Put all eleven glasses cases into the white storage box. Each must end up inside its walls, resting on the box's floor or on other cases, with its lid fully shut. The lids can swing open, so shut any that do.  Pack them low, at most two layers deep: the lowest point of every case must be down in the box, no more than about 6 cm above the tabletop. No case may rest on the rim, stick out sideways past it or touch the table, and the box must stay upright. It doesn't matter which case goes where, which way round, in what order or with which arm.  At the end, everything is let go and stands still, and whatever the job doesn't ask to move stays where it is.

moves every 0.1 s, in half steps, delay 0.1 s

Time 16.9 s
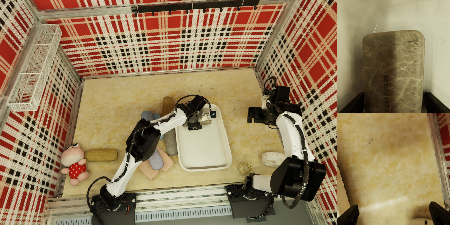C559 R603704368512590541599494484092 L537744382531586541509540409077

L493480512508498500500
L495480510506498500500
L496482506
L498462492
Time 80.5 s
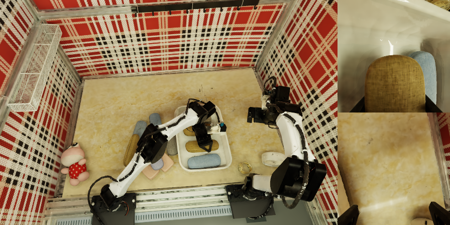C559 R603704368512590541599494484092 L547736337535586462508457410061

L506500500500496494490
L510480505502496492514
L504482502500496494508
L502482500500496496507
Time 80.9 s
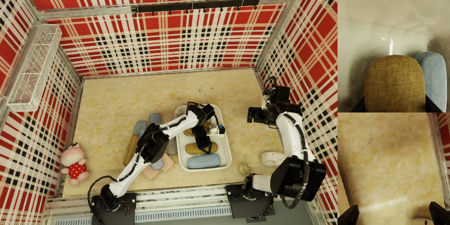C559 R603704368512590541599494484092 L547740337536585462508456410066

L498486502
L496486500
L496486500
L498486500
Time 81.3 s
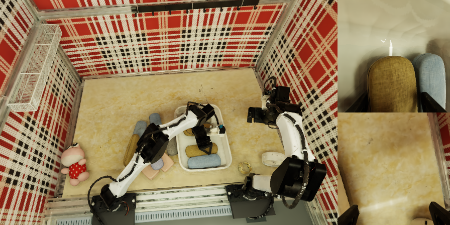C559 R603704368512590541599494484092 L547740336537585462508456410069

L497460514
L494436526
L481416517
L462422504500498502500
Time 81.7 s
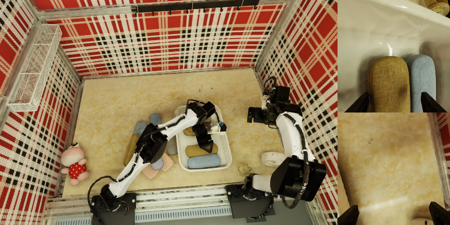C559 R603704368512590541599494484092 L549732338540584464508458410069

L435440486496494508500
L429436484500492506500
L429434488504488504500
L432434494508484502500
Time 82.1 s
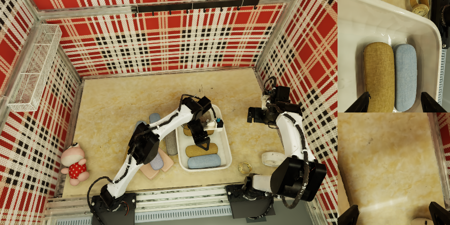C559 R603704368512590541599494484092 L541721335539585464512457411069

L430448500510478503500
L426462504512474505500
L421472507514470505504
L421476511518466505500
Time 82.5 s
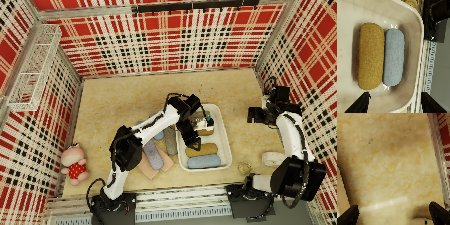C559 R603704368512590541599494484092 L529711331542586469520458411069

L421484515520464505505
L421488517520460507500
L419496519520458509500
L417502521520456509500
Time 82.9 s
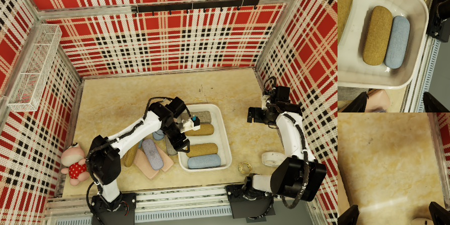C559 R603704368512590541599494484092 L516707329544588482536465414074

L415506521519454511505
L413508521519452513505
L413508523519452513505
L411508523519452515500
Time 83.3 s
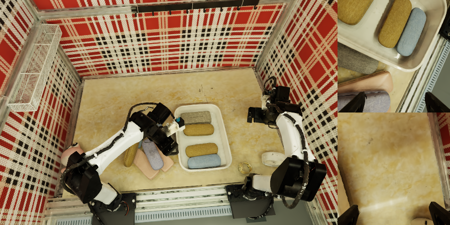C559 R603704368512590541599494484092 L503706328543590498554472421080

L409508523519450515500
L409508521517450517500
L405510519517450519500
L403510518515450519500
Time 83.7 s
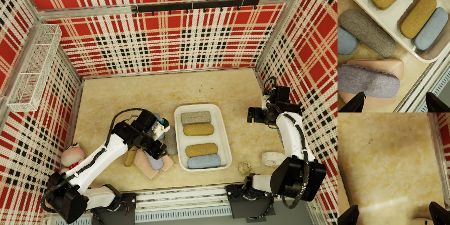C559 R603704368512590541599494484092 L490706327537592514572481433081

L399512514513450521506
L397512512509450523506
L395512508507452524506
L396512504505452524500
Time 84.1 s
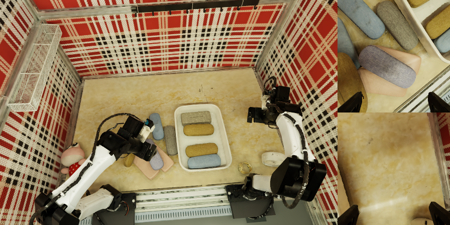C559 R603704368512590541599494484092 L477706328528592527586488450087

L420514503503464522500
L428512504503468522500
L432512504501470520500
L430512504501470520500
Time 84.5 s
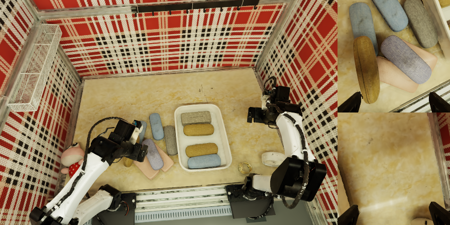C559 R603704368512590541599494484092 L467707328517593533594495466089

L440510505501474518500
L455518507499482516500
L465526512499486514500
L469530514499488512500
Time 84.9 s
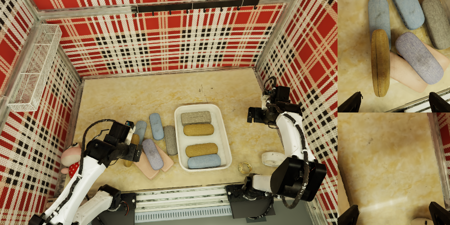C559 R603704368512590541599494484092 L461708328510593535597499475089

L473524518501488512500
L477518523505490510500
L481516525505490510500
L479518525505490510500
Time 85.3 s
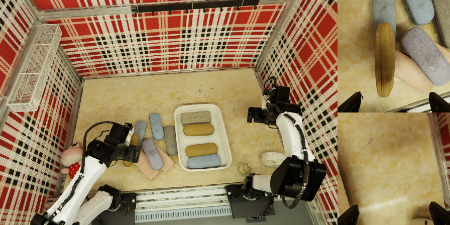C559 R603704368512590541599494484092 L459712328507594533598500478089

L481514523506492508500
L483510521506492508500
L485506519504494508500
L487502519504494508500
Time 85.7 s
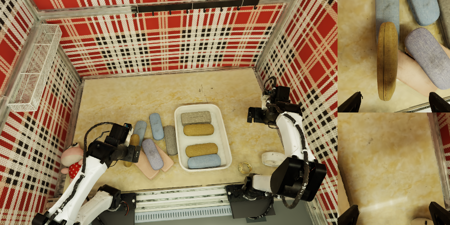C559 R603704368512590541599494484092 L458713328506594534598501480089

L487502517504494508500
L485502517504494508500
L487502515504496506500
L491502512502496504500
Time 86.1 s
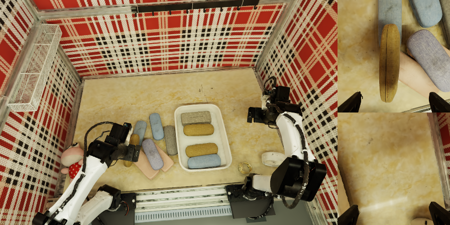C559 R603704368512590541599494484092 L457714330504594535598503481089

L496502506
hold
hold
hold
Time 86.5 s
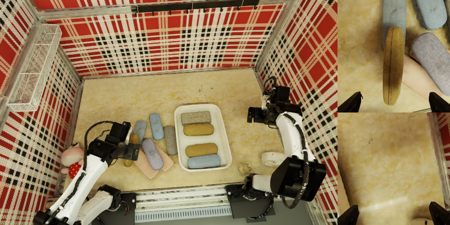C559 R603704368512590541599494484092 L456714331502593535598504483089

hold
L503516520500504500487
L506532542500508500487
L505550548500512500481
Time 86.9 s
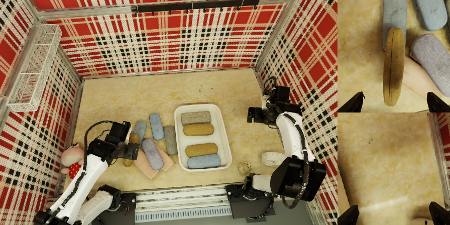C559 R603704368512590541599494484092 L456715332502593536598505483081

L509558545500514498488
L510560529502514496492
L513554521506512494500
L512548509506508494500
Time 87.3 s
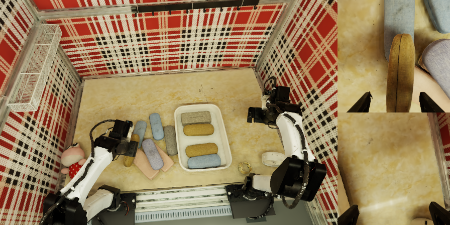C559 R603704368512590541599494484092 L455725337500594533598506480064

L510542501506506496500
L510522503506506496489
L512508505506506496489
L512496507504506494493
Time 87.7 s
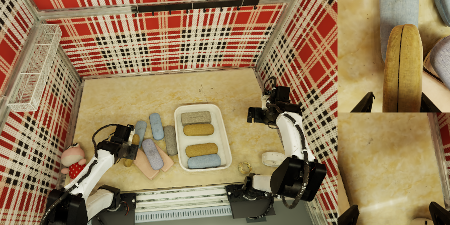C559 R603704368512590541599494484092 L455732337501594533598506479056

L510496505504504496500
L508498500502504496500
L508498500
L506498498500504498489
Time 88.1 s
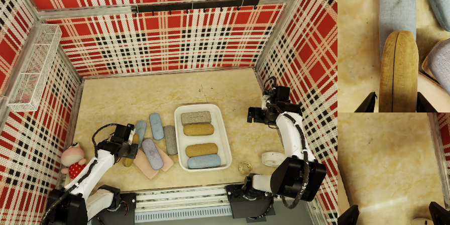C559 R603704368512590541599494484092 L455732338502594535598506479053

L506498498500504498489
L504500498500502500494
hold
hold
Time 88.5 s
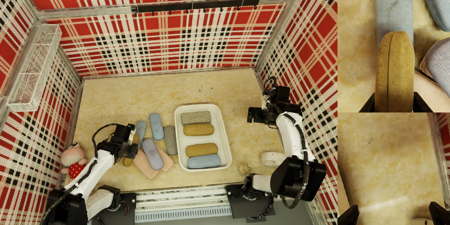C559 R603704368512590541599494484092 L456732337504594535597505478045

hold
L500496498500500500460
L500494498
L500464498
L500438498
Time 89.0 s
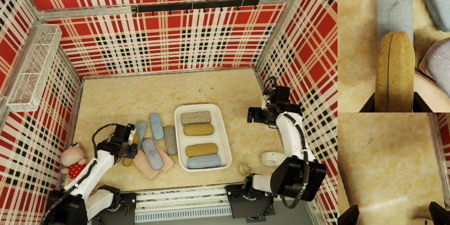C559 R603704368512590541599494484092 L456731337504593535597505478045

L502440502
L502454506
L500482496
L498494494
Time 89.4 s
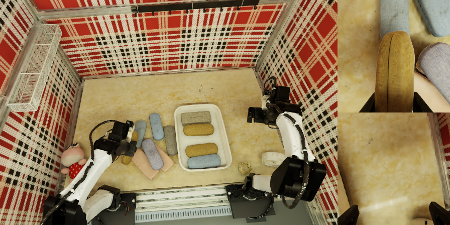C559 R603704368512590541599494484092 L456725338504593537597505478045

L500492500
L502490504
L502488504
L502490506
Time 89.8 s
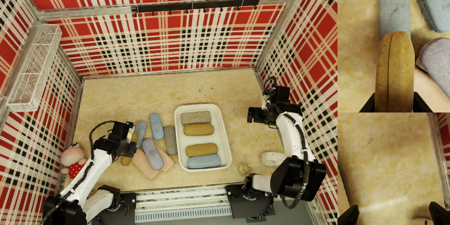C559 R603704368512590541599494484092 L455725337503594535597505478045

L502496504
hold
hold
L516476503500506500490
L530452506500512500490
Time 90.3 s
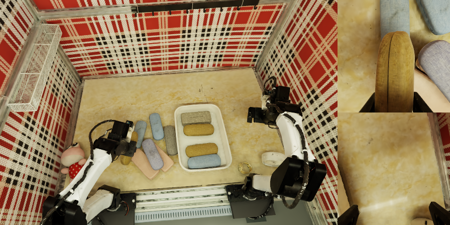C559 R603704368512590541599494484092 L456723337504593535597505478045

L547436511500518500490
L552438509498522500490
L558458503494526502490
L562472502492528504490
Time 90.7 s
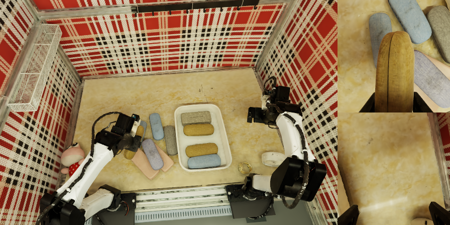C559 R603704368512590541599494484092 L464712340508592538594505467045

L570484502494532504490
L576492506494534502490
L580498509496536502490
L581502513496536500490
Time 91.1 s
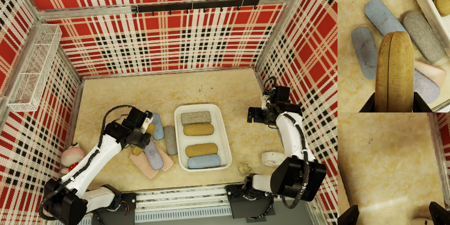C559 R603704368512590541599494484092 L475708341513593534587505452045

L585504513498538500490
L585504515500538498490
L589502519502538498490
L591500521502540496490
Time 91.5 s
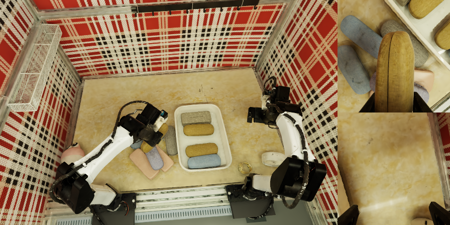C559 R603704368512590541599494484092 L488709342518594528576505435045

L593500523502540496490
L593500521502540496490
L591502519500540496490
L591502515500540496490
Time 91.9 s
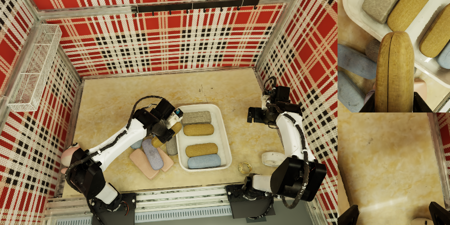C559 R603704368512590541599494484092 L501709345523594525562505422045

L589504513498542498490
L588506509498542498490
L586510507496542500490
L582512505496542502490
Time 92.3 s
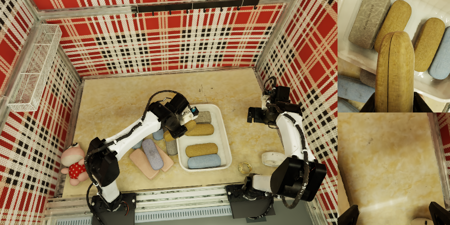C559 R603704368512590541599494484092 L516708349530593521546506411045

L582514505496542502490
L580516503494542502490
L552516495494532502490
L544522495492530504490
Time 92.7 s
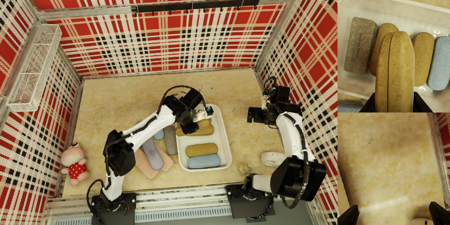C559 R603704368512590541599494484092 L529708352534593516528507404045

L537524492492526504490
L544524497494526502490
L531526490492520504490
L517534487492514504490
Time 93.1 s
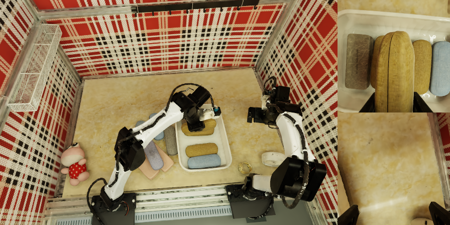C559 R603704368512590541599494484092 L536709354535593512516507402045

L507536486492510504490
L505540490492508502490
L505544490492506502490
L506548492492506502490
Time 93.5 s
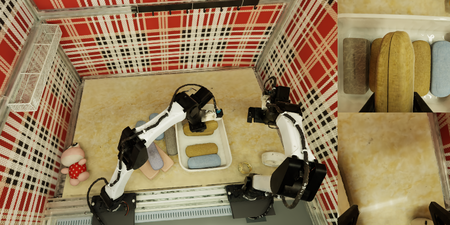C559 R603704368512590541599494484092 L537711353535593510512507401045

L508548492492506502490
L510546495494506500490
L510546495494504500490
L508542492494504500490
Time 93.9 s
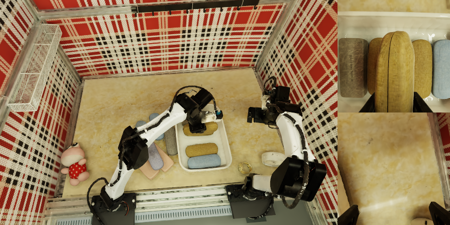C559 R603704368512590541599494484092 L537714353534593510511506401045

L508532492494504500490
L506528492494504500490
L504528492494502500490
L504528492492502500490
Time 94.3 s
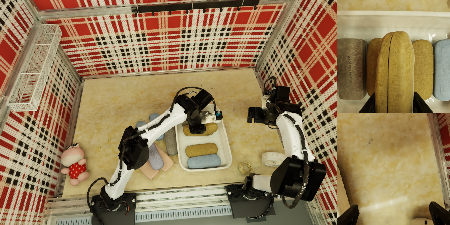C559 R603704368512590541599494484092 L537715353534593510510507401045

L504528492492502502490
L504522492494502502490
L502514496
L500506496
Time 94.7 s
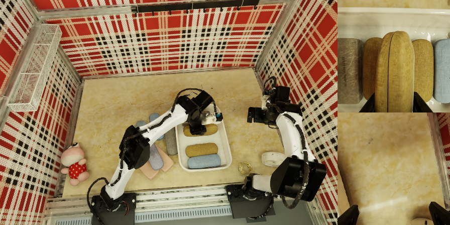C559 R603704368512590541599494484092 L538718352534594507510504401045

hold
hold
hold
hold
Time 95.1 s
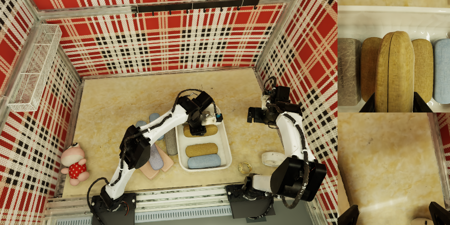C559 R603704368512590541599494484092 L538719352534594506509503400045

hold
L508516502
L516538503
L518556501
L514572501
L510574501
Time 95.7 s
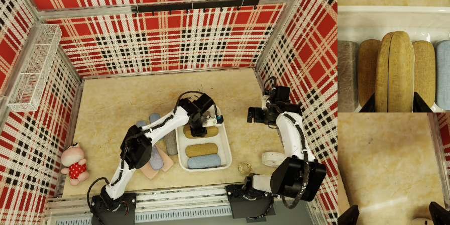C559 R603704368512590541599494484092 L539723351534594506508503400045

L508570504
L506554508
L506542508504496496490
L506526508504496496490
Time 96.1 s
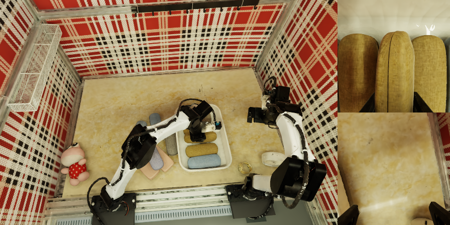C559 R603704368512590541599494484092 L539734350533594504507502400045

L504514508
L504504508502496496514
L502500508502496498508
L502498506502496498507
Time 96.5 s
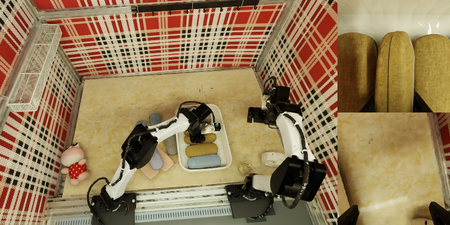C559 R603704368512590541599494484092 L539737350534594505507503400050

L500498504
L498500504
L496498504
L496498504
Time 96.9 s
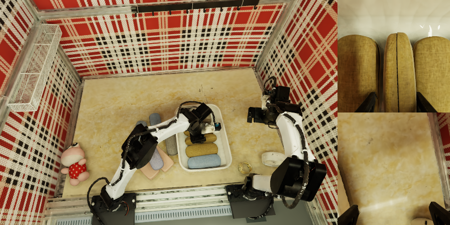C559 R603704368512590541599494484092 L540737350535593506508503400052

L496470502
L496442502
L486418503500494500500
L480398507502490498500
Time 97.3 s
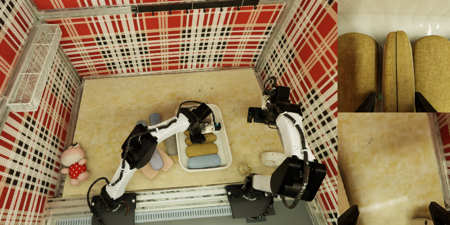C559 R603704368512590541599494484092 L539735350534594505509502400052

L458400504502480496504
L440404503502474496500
L421422507504464496507
L409444513502458496505
